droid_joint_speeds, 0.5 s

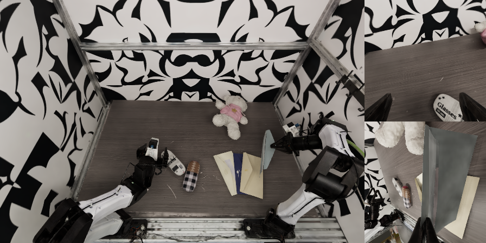R joints -33 103 83 -83 -45 -20, 309 -366 175, 28 67 -69, -20 -66 -72, 1. L joints -34 63 16 31 -26 0, 311 182 154, 95 -13 -27, -16 -98 -13, 88. Camera -123 66 904, 62 -1 -78, 0 -100 1

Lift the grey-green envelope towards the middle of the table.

[0.29, -0.28, -0.30, 0.36, -0.20, 0.51, 1.00, 0.01, -0.01, 0.01, -0.02, 0.00, 0.00, 0.00]
